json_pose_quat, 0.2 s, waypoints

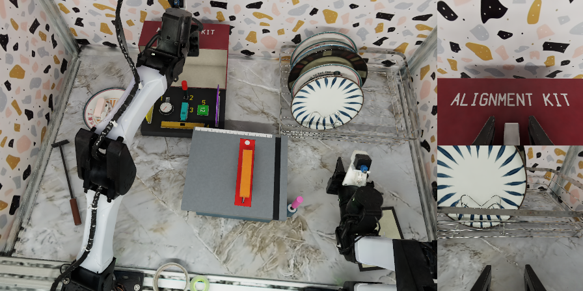R 351 -309 92, 97 -9 -24, -8 -100 5, 34. L 643 165 228, 88 3 -47, 4 -100 1, 35. Camera -7 22 887, 43 2 -90, 8 -100 1
{"right": {"position": [0.351, -0.309, 0.092], "rotation": [0.043, 0.788, -0.016, 0.613], "gripper": 0.034}, "left": {"position": [0.643, 0.165, 0.228], "rotation": [0.006, -0.858, -0.018, -0.513], "gripper": 0.035}}

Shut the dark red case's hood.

{"right": {"rotation": [0.043, 0.787, -0.021, 0.615], "gripper": 0.035}, "left": {"position": [0.641, 0.165, 0.216], "rotation": [0.012, -0.866, -0.014, -0.500]}}
